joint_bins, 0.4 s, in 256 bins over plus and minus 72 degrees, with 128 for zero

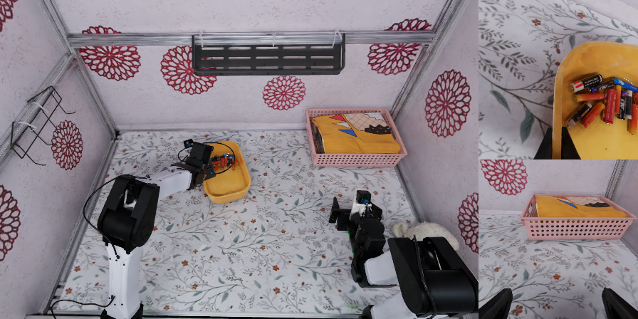R joints 1 92 9 68 6 0, 354 -318 101, 97 -9 -23, -8 -100 4, 88. L joints -19 124 82 -10 -16 -35, 520 171 46, 66 6 -75, 28 -94 18, 5. Camera -105 1 882, 63 3 -78, 2 -100 -3

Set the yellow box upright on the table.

128 128 128 128 128 128 255 129 118 122 131 136 139 0
